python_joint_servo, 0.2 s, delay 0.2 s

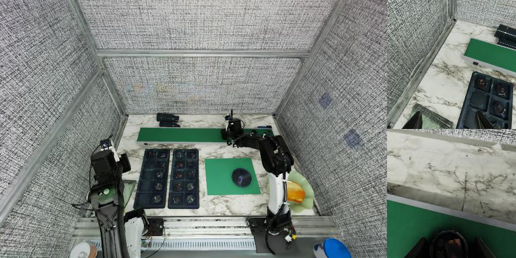R joints 16 125 78 7 3 3, 549 -155 46, 75 16 -64, 22 -98 0, 48. L joints 20 37 51 -47 -2 -1, 220 393 267, 78 32 -54, 38 -93 0, 52. Camera -131 69 885, 64 -1 -77, -1 -100 1
right.servo_j([0.275, 2.182, 1.366, 0.120, 0.050, 0.049])
right.gripper.move(0.048)
left.servo_j([0.354, 0.648, 0.892, -0.813, -0.034, -0.012])
left.gripper.move(0.052)

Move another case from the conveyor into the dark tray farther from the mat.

right.servo_j([0.274, 2.172, 1.362, 0.116, 0.043, 0.043])
right.gripper.move(0.026)
